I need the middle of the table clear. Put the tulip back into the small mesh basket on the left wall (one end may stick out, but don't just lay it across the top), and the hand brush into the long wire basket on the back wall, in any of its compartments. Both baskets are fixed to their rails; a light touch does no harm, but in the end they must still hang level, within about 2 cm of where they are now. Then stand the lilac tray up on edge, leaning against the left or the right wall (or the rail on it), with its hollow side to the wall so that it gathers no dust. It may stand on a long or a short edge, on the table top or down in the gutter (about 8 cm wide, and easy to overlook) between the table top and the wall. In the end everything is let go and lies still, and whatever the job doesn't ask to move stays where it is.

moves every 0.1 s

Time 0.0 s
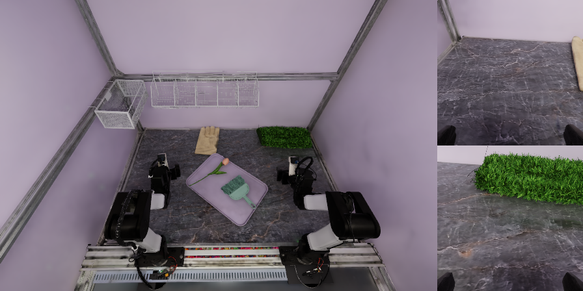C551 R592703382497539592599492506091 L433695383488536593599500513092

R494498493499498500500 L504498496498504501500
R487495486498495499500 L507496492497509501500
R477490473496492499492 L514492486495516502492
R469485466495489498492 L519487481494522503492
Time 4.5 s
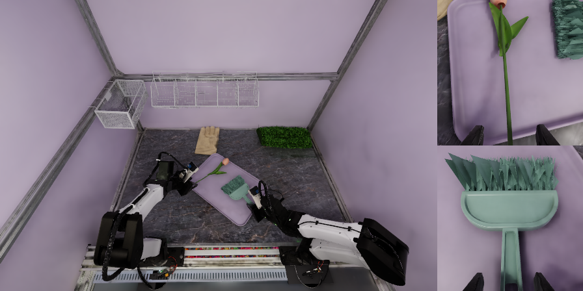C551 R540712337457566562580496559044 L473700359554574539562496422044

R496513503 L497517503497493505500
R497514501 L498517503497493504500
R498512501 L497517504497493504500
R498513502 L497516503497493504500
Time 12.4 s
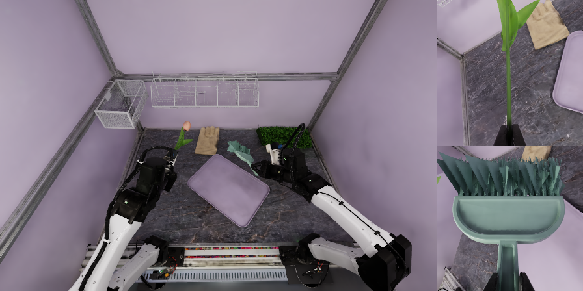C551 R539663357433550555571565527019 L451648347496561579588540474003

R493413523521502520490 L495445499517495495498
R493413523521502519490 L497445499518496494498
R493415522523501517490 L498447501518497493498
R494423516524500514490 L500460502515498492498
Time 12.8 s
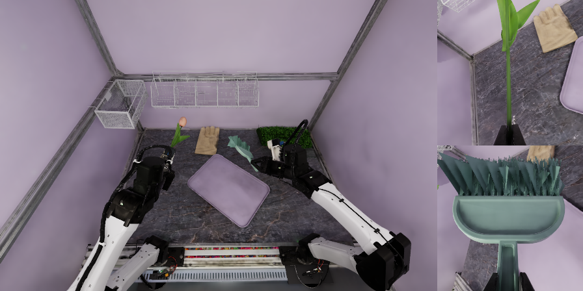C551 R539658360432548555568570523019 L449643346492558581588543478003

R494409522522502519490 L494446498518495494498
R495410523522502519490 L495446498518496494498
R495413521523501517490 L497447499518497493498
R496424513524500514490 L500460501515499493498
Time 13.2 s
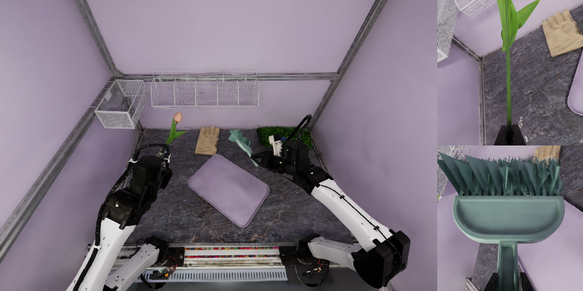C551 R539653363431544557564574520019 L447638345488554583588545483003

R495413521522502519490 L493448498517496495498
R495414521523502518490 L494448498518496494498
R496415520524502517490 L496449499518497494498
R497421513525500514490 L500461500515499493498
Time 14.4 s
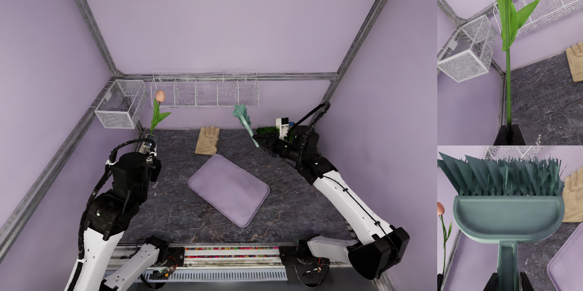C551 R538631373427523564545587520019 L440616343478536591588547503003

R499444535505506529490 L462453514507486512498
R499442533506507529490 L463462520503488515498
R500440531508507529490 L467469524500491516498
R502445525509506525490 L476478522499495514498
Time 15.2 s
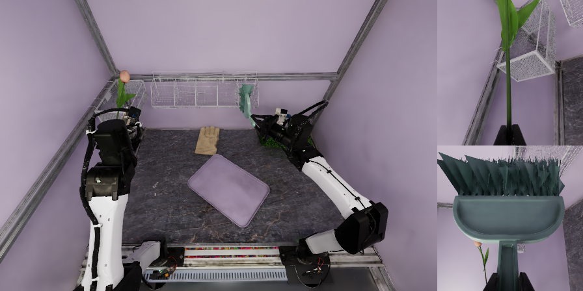C551 R537622390429503571509599505019 L418603356447530579569569520003

R507458530508507519490 L473477530500496516498
R507458528509507517490 L474478528500496515498
R507463531508506514490 L475480532499497515498
R506468533507505511490 L475481534498497516498
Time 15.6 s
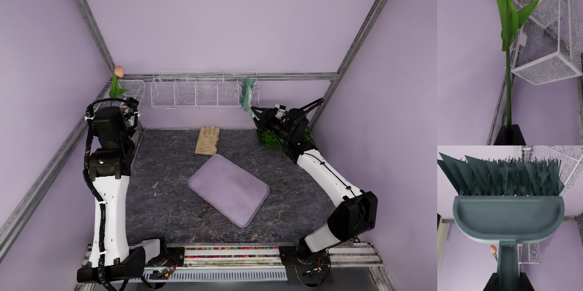C551 R537619400432498574498600500019 L410601365439527575558579519003

R506470532507504509490 L477482532498497515498
R505477534506504508490 L478487534496497515498
R504483533504503507490 L479490535495498514498
R502487532504502506490 L480490534495498514498
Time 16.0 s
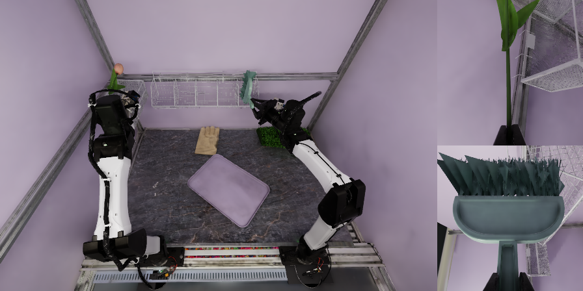C551 R538617411435497576492600497019 L404601377434525571547587512003

R502488522505502504490 L484491524498499511498
R502488518505502504490 L487491520498499509498
R502485515506501504490 L489490517500499508498
R502482516507501504490 L489489518500499508498
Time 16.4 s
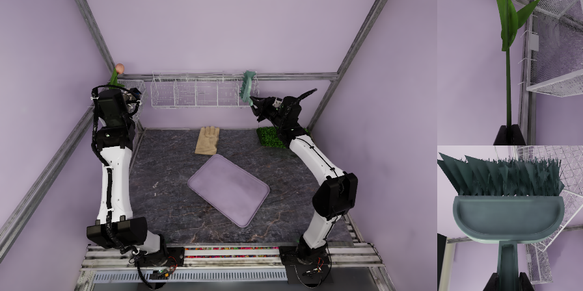C551 R538619417436499576490599493019 L401602384432524569540591507003

R502484515507501503490 L489494517500499507498
R501486513507501503490 L490495515500499506498
R500486510507501503490 L491493513501499505498
R501485509507501502490 L491491511501499505498
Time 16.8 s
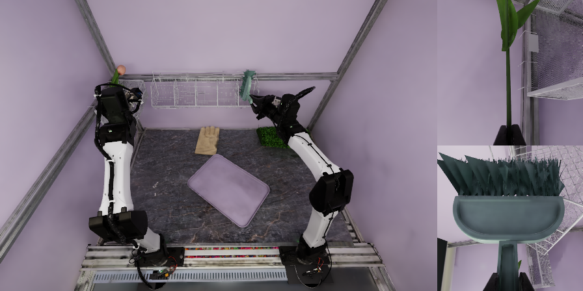C551 R538620421436500577489599491019 L399604388430524568536593503003

R501484509507501502490 L492490511502499505498
R502483509508501502490 L492492511502499505498
R501484509508501503490 L492493510502499504498
R501486507508501502490 L493493508502499503498
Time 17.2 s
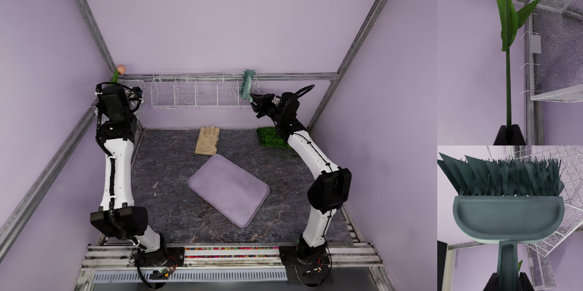C551 R538620423436501577489599490019 L398604390429523567533594502003

R501486505508501502490 L494492505503499502498
R501484503509501502490 L495492503504499502498
R501482503510501502490 L495493503504500501498
R501482503510501502490 L496493503503500501498
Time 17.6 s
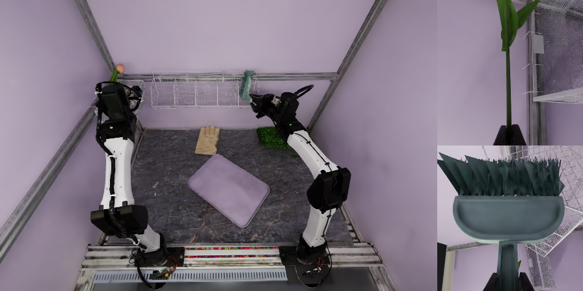C551 R538621423436502577489599488019 L398603391428522566532595503003

R501482503510501502490 L496495503
R501482502510501502490 L499497503
R502482501509501502490 L500498503
R502483500508501502490 L501499502
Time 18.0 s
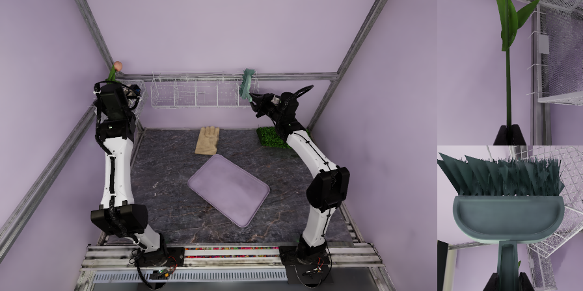C551 R538620424436499577488599491019 L397602391428520566531595505003

R502485500507501501490
R501489499505500501490
R500495499
hold
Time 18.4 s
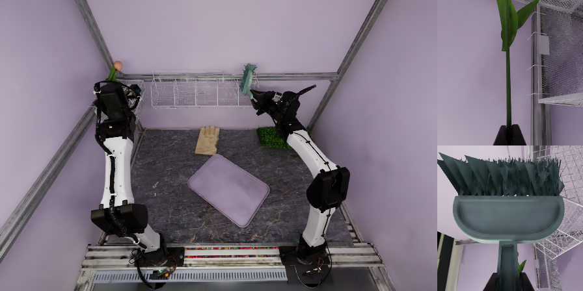C551 R539615423436493577486599498019 L397602391428520566531595505003

R500502500
R500504501
R500504501
R500504501
R499504501
R499504500
R499504500
R499503500
R499503500
R500503500
R499503500
R500502500
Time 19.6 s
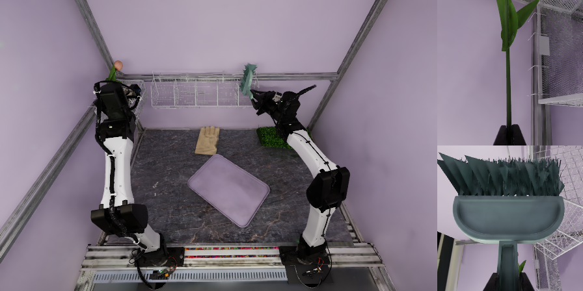C551 R539616424436493577486599497019 L397601391428520567531595505003

hold
hold
hold
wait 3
R500509504498500501490 L500508502495500501498
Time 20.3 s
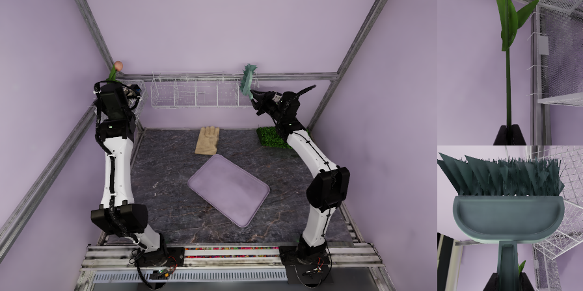C551 R539616424436494577486599497019 L397602391428521566531595504003

R500517509495500502490 L500517505489501502498
R499525513493500503490 L500524507483501503498
R500530516491500504490 L500529508480502504498
R501523512493500503490 L500522504484501503498
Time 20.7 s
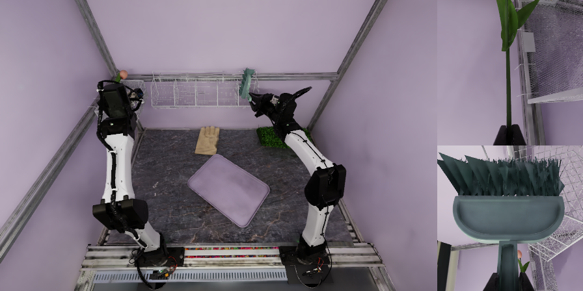C551 R538622426436497577486599492019 L397607394428527564529595493003

R502518509494501504490 L502520503485502503498
R501515507495500504490 L502516502487502503498
R501515508495500504490 L503515502487502503498
R501513507496500504490 L502513502490501502498
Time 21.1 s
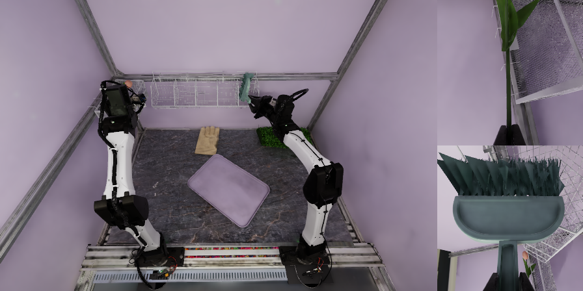C551 R538627429437501577484598486019 L396613395429534561527594479003

R501512507496500503490 L502512502491501502498
R501508505497500503490 L501511501492500502498
R501507505498500503490 L501510501492500502498
R501508505498500503490 L501510501492500502498
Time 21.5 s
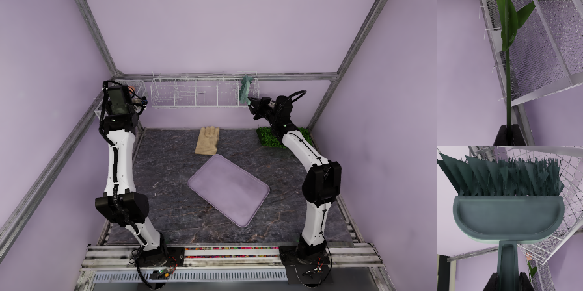C551 R538631431437503578483597483019 L396617396429538559526592472003

R501508506497500504490 L501510501492500502498
R501508506498500504490 L502510500492500503498
R501505504499500503490 L502507500494500502498
R501501503 L502504499496500502498
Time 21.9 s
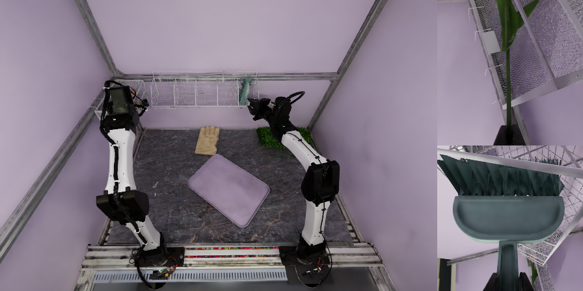C551 R538633432437503578482597481019 L396619396429541558524591466003

R501501502 L502502499
L502501499
R501501502 L502501499
hold
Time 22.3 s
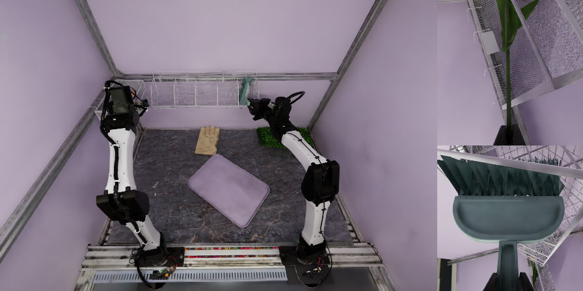C551 R539633432437503578482596481019 L396619396429541557524591465003

hold
hold
hold
hold
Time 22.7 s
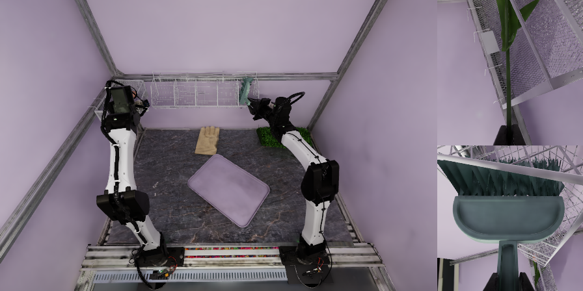C551 R539633432437502578480596481019 L397619396428540557523591465003

hold
hold
hold
hold
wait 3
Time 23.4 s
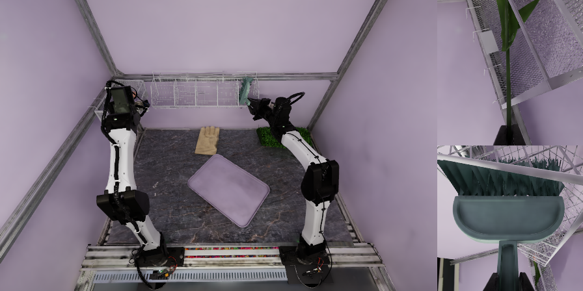C551 R539633432437502578480596481019 L397620396428541557523591464003

R500501500499500500516 L500502500500500500516
R500502500499500500516 L500502500500500500516
R500502500499500500526 L500502500501500500524
R500503500499500500513 L500500499502500500513
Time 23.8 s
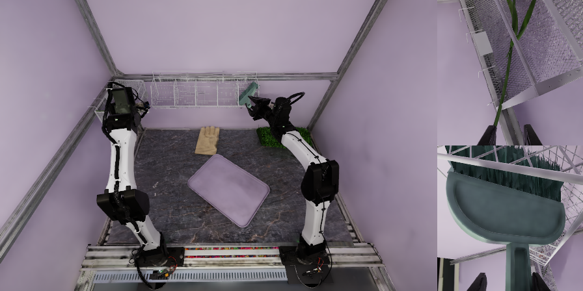C551 R539633432437502578480596481042 L397623396429542556524589462026

R500504500499500500519 L500498499502500500520
R500504500499500500513 L500494498503500501514
R500503500500500500519 L500491498505500501520
R500502499500500500513 L500492497504500501513
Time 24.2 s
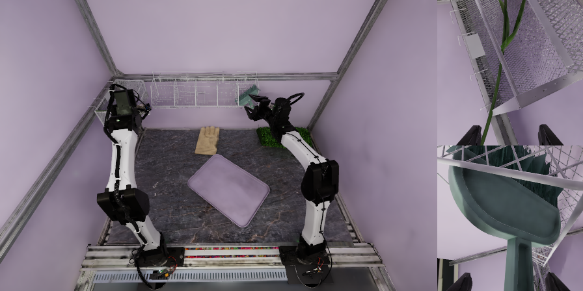C551 R539634432437502578480596481066 L396626397429544555524589460051

R507503486500500500507 L509488485505500501507
R514504473 L517483472505500501500
R516498469 L519480469506500501500
R519477462505500502500 L519479467507499501500
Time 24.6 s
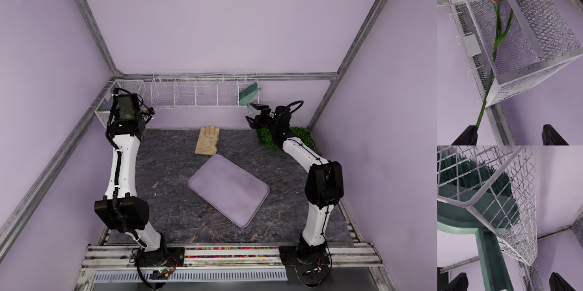C551 R541646428437510577482595473069 L401626392429543556522589459055

R519466457509500502500 L518486467506498500500
R516468460508500502500 L515495474503498499500
R513474461509499500500 L518506479499497494500
R511481462509499497500 L520516480495496489500
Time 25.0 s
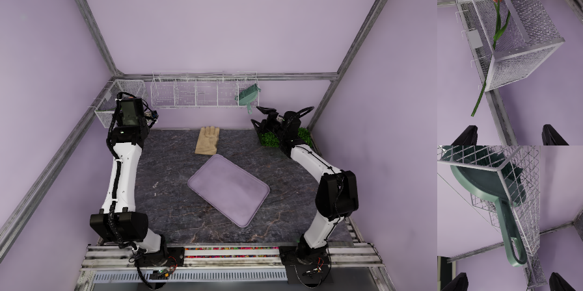C551 R547642416437506578481595477069 L408624384430544557524589461055

R508488468511498491500 L522529483490495485493
R505486475514498485500 L522534486489495482493
R503481484515498485500 L515531491490495485500
R502485484515497483500 L516539493488496484500
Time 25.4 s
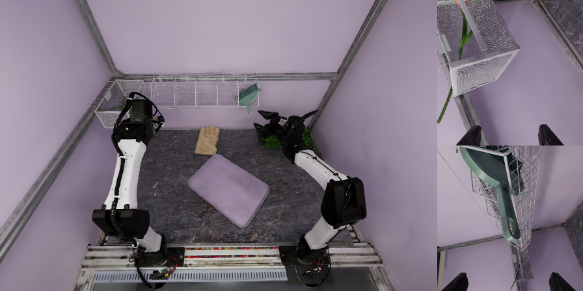C551 R548641411436506577492599486069 L414633380435558549536580453049

R502490484514497482500 L520542494488496482500
R502493484512498483500 L519534495490497483500
R501494484512498482500 L521535495490497483492
R501494483513498480500 L522537494489497482492
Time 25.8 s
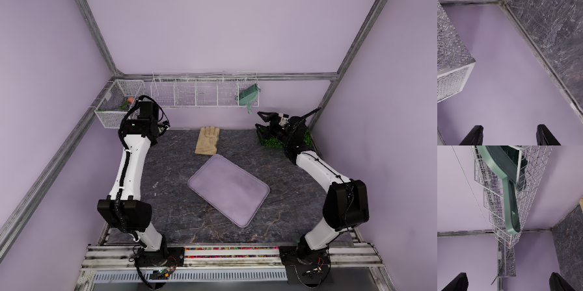C551 R549641408436508576508600496069 L419644379443572539548568445043

R501494484512498482500 L521532495490497483495
R500495483512497482500 L523535496489497482495
R500496483512497480500 L525537496488497482500
R500496484511497482500 L522532496490497484500
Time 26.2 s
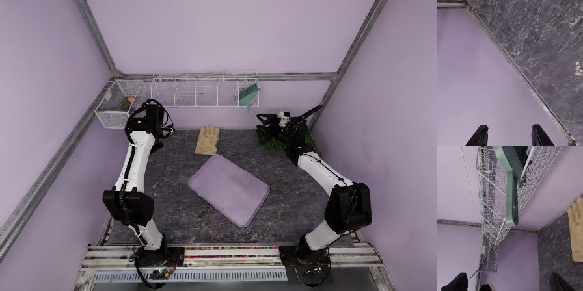C551 R549641406435511575524597507069 L425655379454584529558554439037

R499496483512498481500 L525534497489497483500
R498497482512497480500 L526535497488496481500
R499497483511498483500 L524531497489497483500
R499497484511498482495 L527532498488497482493
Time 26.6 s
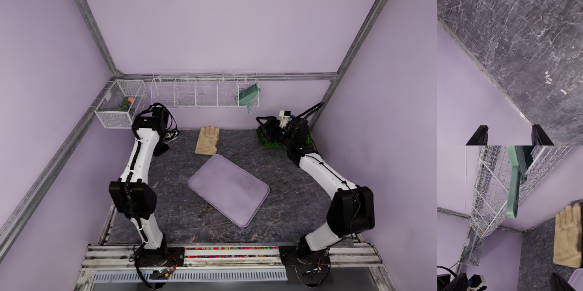C551 R549642403436514575538591516069 L431664379464591520566540436037

R498498483512498481495 L529533498488497481493
R497497484511498482500 L527529499490497483500
R497497483512498481500 L529531500490497482500
R498497483512498480500 L532532500490497480500
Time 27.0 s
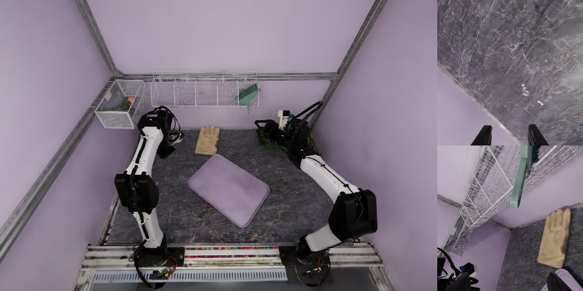C551 R548643400435517574552581527065 L438674380479597510572522434030

R499498484511499482500 L530530500490497481500
R499498484511499482500 L532534501489497480500
R499500483512499481500 L535536502489497479500
R500499484511499482500 L533532501490497481500
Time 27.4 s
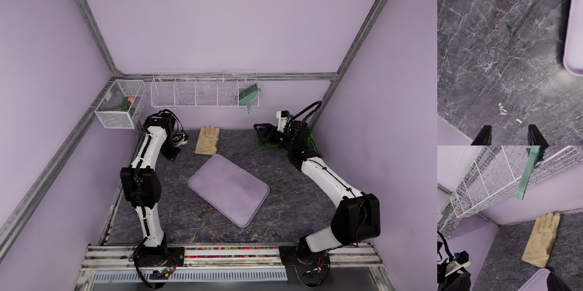C551 R547644397437520575564568536065 L446683382495600502576505435030

R500499484511499481500 L535533502489497480500
R500498484512499480500 L537534503488497479500
R500499484511499482500 L534531502489497480500
R501500483511499481500 L536531504489497479500
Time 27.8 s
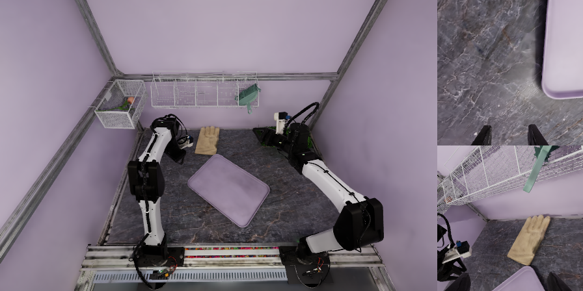C551 R547644393438522575573553544065 L454694384511599493576487437030

R501500483511499482500 L535526504490497479500
R501500484510499482500 L534524504491497480500
R501498487508500487500 L526515503493497485500
R502498488507500488495 L524510503494498486500
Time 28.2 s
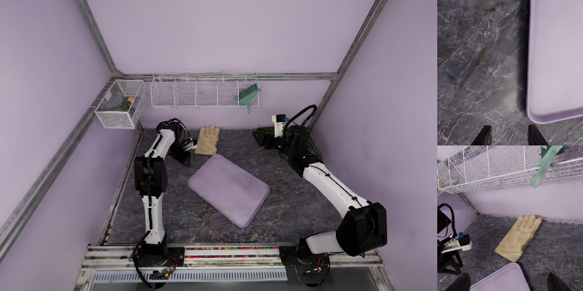C551 R546645391440524576578538549064 L461702385525596487575472440030

R502499488506500489500 L522508503495498487500
R501498488505500490500 L521509503494498488500
R500497489505500491500 L519510501494498489500
R500496489504500493500 L517508500494498490500
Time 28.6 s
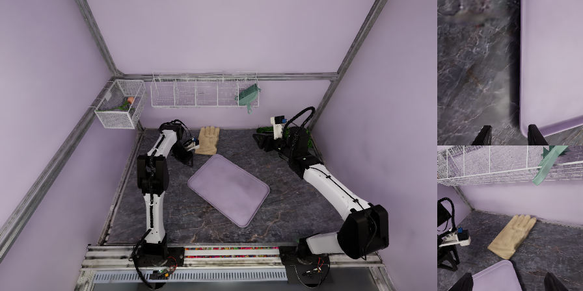C551 R546646389441525577580530551061 L465705387531594485573466441030

R501497490504500494500 L515506499495498490500
R501497490503500494500 L514505499495498491500
R501496490503500494500 L514506499494498491500
R501495490503500494500 L514507499494499492500
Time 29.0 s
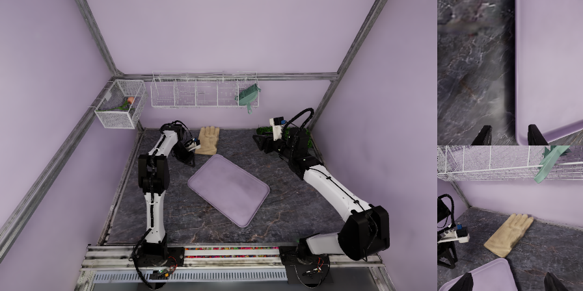C551 R546647388442526577581525553061 L467707388537592484572461442030

R500495490503500495500 L512506499494499493500
R500495491502500497500 L510502498495499494500
R500496491 L508499497496499494500
R500495492 L506498497496499495500
